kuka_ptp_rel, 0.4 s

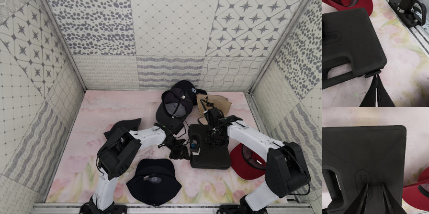R joints 22 94 65 -52 12 26, 309 -219 81, 21 -13 -97, -12 -99 10, 32. L joints -44 117 77 -30 40 60, 235 -75 50, -27 -64 -71, -93 37 3, 2. Camera -109 69 884, 63 -1 -78, 0 -100 1

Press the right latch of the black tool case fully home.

R: PTP_REL {A1 -0.02, A2 0.26, A3 0.30, A4 -0.33, A5 -0.04, A6 -0.03}
R: GRIP(32.3)
L: PTP_REL {A1 -0.98, A2 1.56, A3 2.08, A4 0.31, A5 -0.30, A6 -1.23}
L: GRIP(1.7)
